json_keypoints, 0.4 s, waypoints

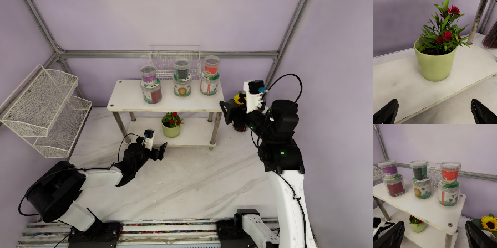R 307 -228 473, 89 46 -8, 46 -89 -2, 77. L 363 64 150, 86 -43 -29, -45 -89 -1, 91. Camera -133 -60 885, 64 -2 -77, -2 -100 1
{"right": {"points": [200.7, -282.4, 482.8, 285.0, -184.5, 473.6, 329.2, -270.9, 472.1]}, "left": {"points": [260.8, 116.0, 184.9, 338.3, 14.6, 149.9, 388.6, 114.1, 150.5]}}

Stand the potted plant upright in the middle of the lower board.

{"done": true}
